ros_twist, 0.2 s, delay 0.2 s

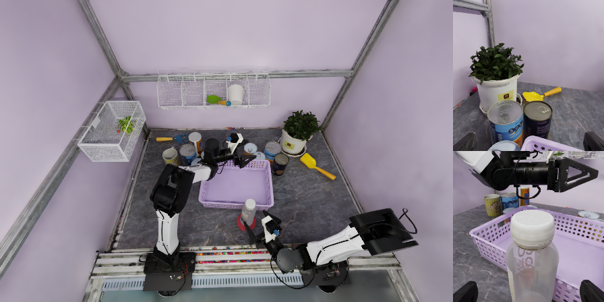R 118 -37 152, 88 47 -6, 47 -88 -1, 88. L 414 -38 215, 24 -97 2, -97 -24 1, 88. Camera -120 78 876, 62 -1 -78, -2 -100 0

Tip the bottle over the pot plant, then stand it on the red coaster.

right_twist: {linear: {x: -0.027, y: -0.014, z: 0.003}, angular: {x: -0.02, y: -0.01, z: 0.02}}
right_gripper: {position: 0.089}
left_twist: {linear: {x: 0.000, y: 0.000, z: 0.000}, angular: {x: 0.00, y: 0.00, z: 0.00}}
left_gripper: {position: 0.089}
